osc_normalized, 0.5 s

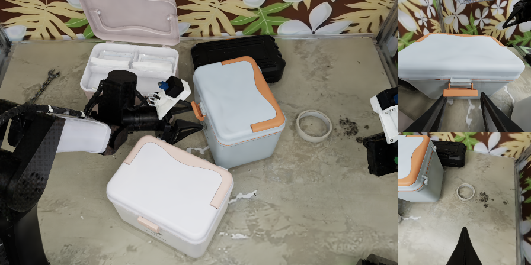R 265 -331 169, 67 19 -72, 26 -97 -1, 0. L 377 12 109, 22 -92 -33, -97 -25 4, 59. Camera -98 16 789, 54 -2 -84, -3 -100 0

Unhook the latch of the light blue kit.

[0.000, 0.000, 0.000, 0.000, 0.000, 0.000, 1.00, 0.007, 0.003, 0.093, 0.559, 0.158, 0.005, -0.24]
